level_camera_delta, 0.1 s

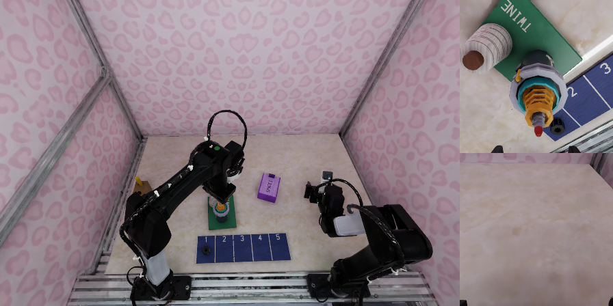R 384 804 486, 19 38 91, 98 -10 -16, 92. L -44 694 368, -1 100 -1, 77 0 -64, 45. Camera 884, -1 77 64, 100 1 0

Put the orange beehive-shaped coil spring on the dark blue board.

R500500500 L505518501502501498499
